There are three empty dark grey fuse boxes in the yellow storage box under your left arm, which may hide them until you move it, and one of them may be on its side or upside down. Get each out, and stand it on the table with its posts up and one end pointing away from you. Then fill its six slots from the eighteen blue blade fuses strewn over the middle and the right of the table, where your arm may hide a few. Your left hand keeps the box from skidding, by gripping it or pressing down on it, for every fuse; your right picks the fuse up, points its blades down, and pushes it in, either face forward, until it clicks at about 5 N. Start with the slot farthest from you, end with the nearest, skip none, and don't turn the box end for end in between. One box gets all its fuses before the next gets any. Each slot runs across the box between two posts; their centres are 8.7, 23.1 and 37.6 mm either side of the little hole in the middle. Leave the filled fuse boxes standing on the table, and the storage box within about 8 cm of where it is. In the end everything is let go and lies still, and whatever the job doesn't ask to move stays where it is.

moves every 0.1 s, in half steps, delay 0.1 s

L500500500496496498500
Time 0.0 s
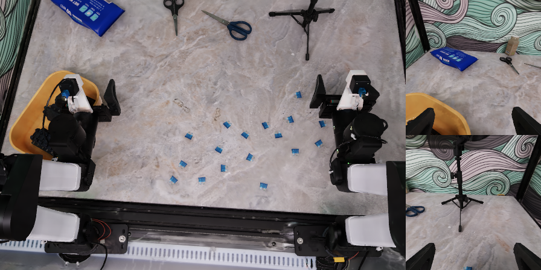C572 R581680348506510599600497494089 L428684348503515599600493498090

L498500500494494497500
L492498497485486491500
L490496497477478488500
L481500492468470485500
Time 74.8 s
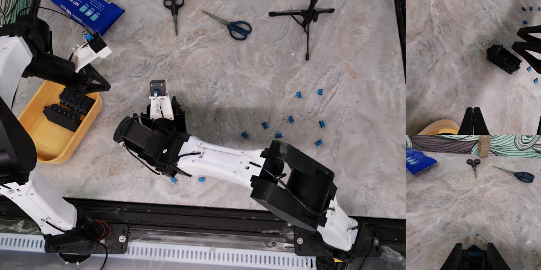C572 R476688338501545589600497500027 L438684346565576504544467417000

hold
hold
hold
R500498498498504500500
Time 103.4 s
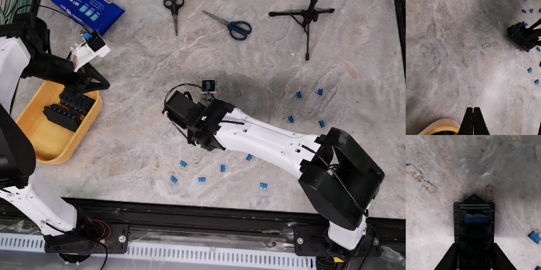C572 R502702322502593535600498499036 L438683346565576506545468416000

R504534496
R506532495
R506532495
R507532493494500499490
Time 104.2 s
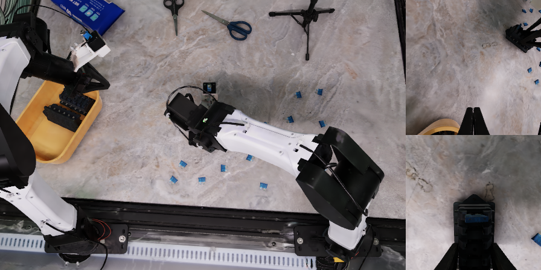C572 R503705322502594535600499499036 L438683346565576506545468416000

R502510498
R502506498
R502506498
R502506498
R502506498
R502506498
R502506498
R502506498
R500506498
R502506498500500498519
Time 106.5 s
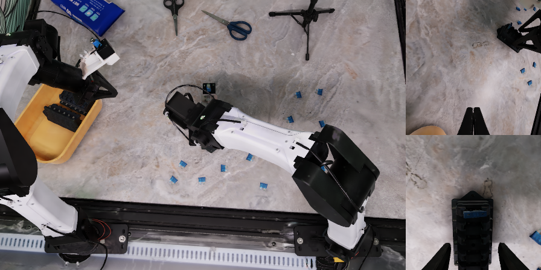C572 R503704321504595531600496499053 L445683340565576503543466416000

R515446507500500504500 L560488472521504514500
R523446508498500504500 L563498468522504516500
R543446510492500503492 L567498467524504516500
R559446510486498503492 L566498473526502518500
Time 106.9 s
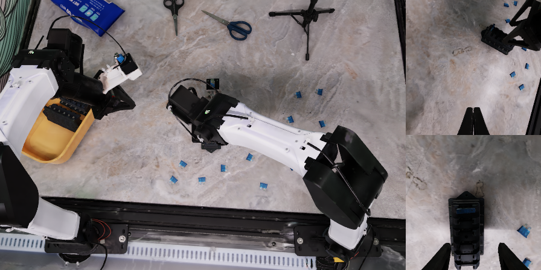C572 R506700322505595529600496498052 L456682331562579504539474412000

R571448509482498502494 L564498478526502518500
R577450506480496502491 L564502480526500516500
R578452500478494502491 L563504482525500514500
R578452498478492502500 L563506484525498514500
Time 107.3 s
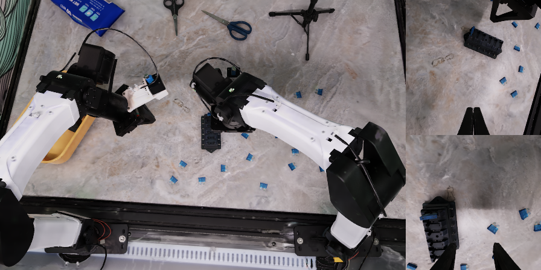C572 R518695324506598520600495496039 L469683322556583506534483408000

R554460497484492502500 L544500500521496510500
R550460495484492502493 L546502501523496510500
R554462495482492502493 L552506497525496510500
R564458498480492502500 L563512484527500511500
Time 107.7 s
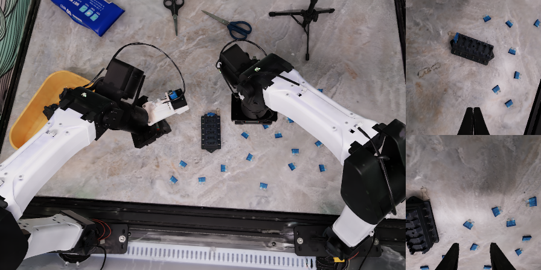C572 R529692325506599509600494496033 L477685317551586508532490406000

R560462500484494502500 L571516483529502511500
R544468496488494501500 L570518493531498511500
R527474489490492503500 L568522499533498511500
R513478491494492503500 L561534506533498511500
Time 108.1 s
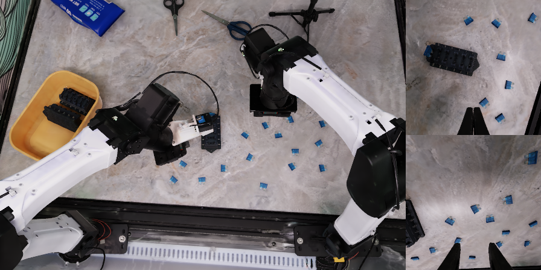C572 R538689327506600501600494496031 L489689308545589512525501403000

R503480494498494502500 L552544515531498511500
R502480498 L542542520529496509500
R500482498 L539530524527496505500
R498482500 L533520527524496502500
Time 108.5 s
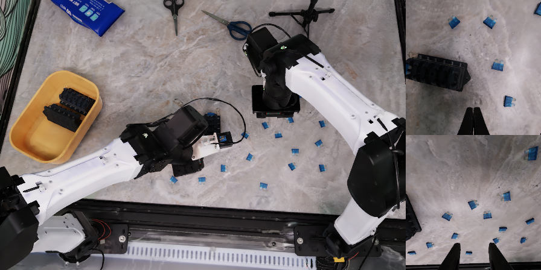C572 R539688326506600498600494498031 L496697305538591518520511403000

R498482500 L525516528522496498500
R498484500 L521516526520498498500
R500488500 L518514522518498498500
R500492500 L520510520516500498500
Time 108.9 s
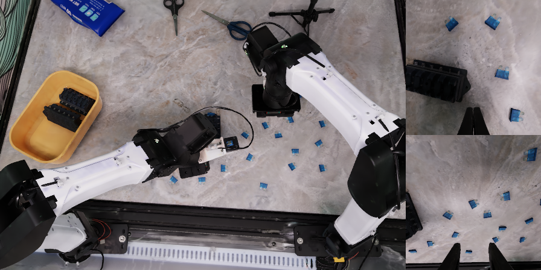C572 R539687326506600499600494499031 L498702306536591522519516403000

R500496500 L516504519514498497500
L514504521514498497500
L512506521512498497500
L510508521512498497500
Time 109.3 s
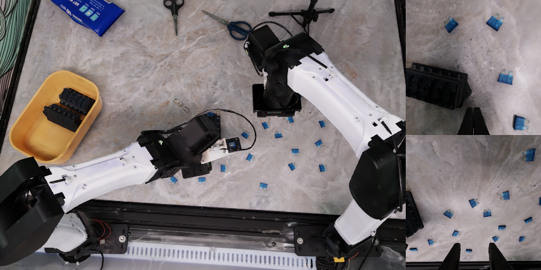C572 R539686326505600499600495499031 L499703307535590524519518403000

L510506519510498497500
L508500519512498497500
L510496517512500497500
L510496517512500497500
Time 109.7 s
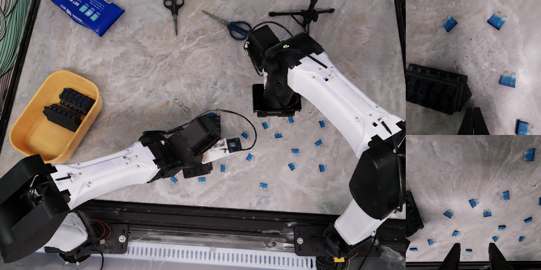C572 R539686326505600499600495499031 L500705307535590524519518404000

L508496517510500497500
L508496517510498497500
L505498514508498497500
L503498508506500497500
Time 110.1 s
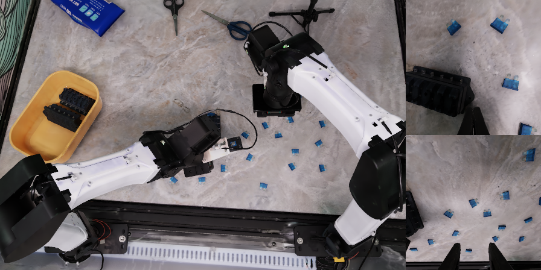C572 R539686326505600499600495499031 L500704309536589526519520404000

L501500506
hold
hold
hold
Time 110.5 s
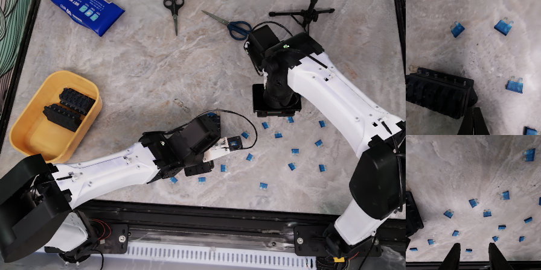C572 R539686326505600499600495499031 L501704310537589528519522404000

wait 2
L502500502
L504500504502498500500
L507500507504498498500
L509500511506498497500
L509500513504498498500
L507504511504498498500
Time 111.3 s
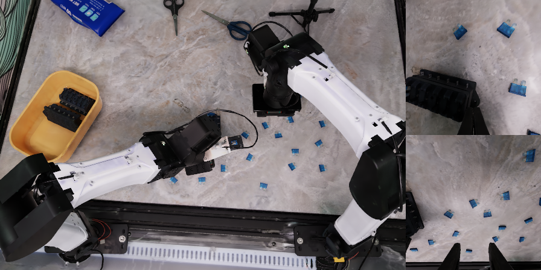C572 R539686326505600499600495499031 L501705311537588530520524405000

L505506510
L505504508502498500500
L500508504
L498512500498498502500
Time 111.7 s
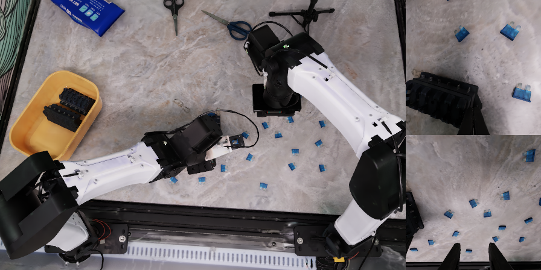C572 R539686326505600499600495499031 L502706311537588531520525405000

L498512500
L498512500498500502500
L498514498496500504500
L498512498
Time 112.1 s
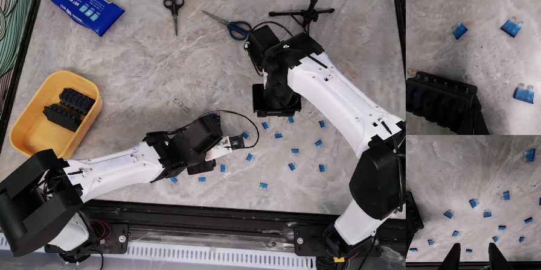C572 R539686326505600499600495499031 L502707311536588530520524405000

L498508498
L498508498
L498508498
L498508496
L498508496
L498508496
L489514491495500507500
L483522486491500511500
L483522486493500511500
L476526482489500513500
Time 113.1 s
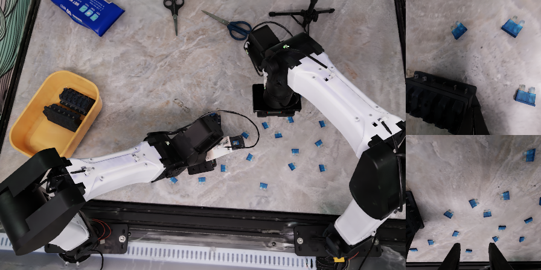C572 R539686326505600499600495499031 L502708312536588530520524405000

L470532477487500515500
L465534475488500517500
L465536473488500517500
L461540472486500519500
L457544468484500522500
L452546465482500522500
L452546465482500522500
L452546467482500524500
L454546464482500524500
L454546464482500524500
L452546465484500522500
L452546467484500522500
L452546467484500522500
L452546467484500522500
L452546465484500522500
R486498501 L452546465484500522500
R472498505 L452546465484500522500
R442502508 L452546467484500522500
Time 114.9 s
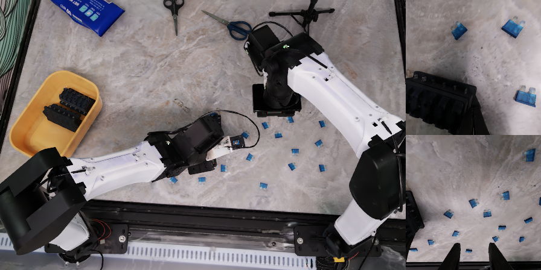C572 R539686326505600499600495499031 L502708312536588530520524405000

R419508512 L452546467484500522500
R411520511 L452546467484500522500
R412530507494502497500 L452546465484500522500
R416532508494504497500 L452546465484500522500
